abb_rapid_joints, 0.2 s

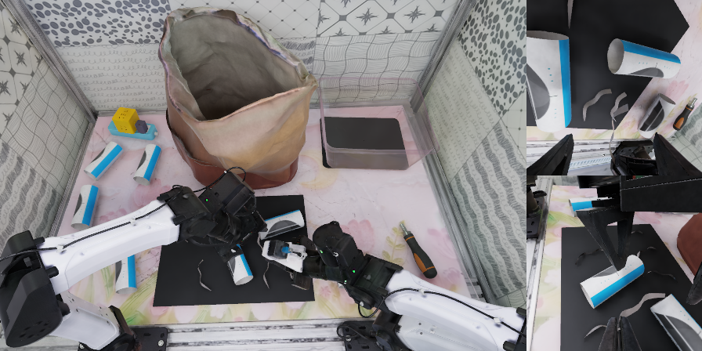R joints 48 52 18 4 -18 -22, 155 -47 126, 30 82 -49, 95 -25 16, 2. L joints -54 88 67 -44 8 -86, 201 1 134, 11 -42 -90, 51 -76 42, 74. Camera -88 -40 850, 54 1 -84, -3 -100 -3
T_ROB_R: MoveAbsJ [48.4,52.2,17.8,3.9,-18.2,-22.1], vmax, fine, tool0;
T_ROB_R: g_MoveTo 2.1;
T_ROB_L: MoveAbsJ [-53.8,88.4,67.1,-44.0,7.8,-86.0], vmax, fine, tool0;
T_ROB_L: g_MoveTo 74.0;

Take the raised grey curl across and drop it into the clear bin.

T_ROB_R: MoveAbsJ [42.6,46.7,14.7,2.8,-20.2,-20.8], vmax, fine, tool0;
T_ROB_R: g_MoveTo 1.0;
T_ROB_L: MoveAbsJ [-54.2,86.2,66.9,-47.2,2.4,-87.8], vmax, fine, tool0;
T_ROB_L: g_MoveTo 74.8;
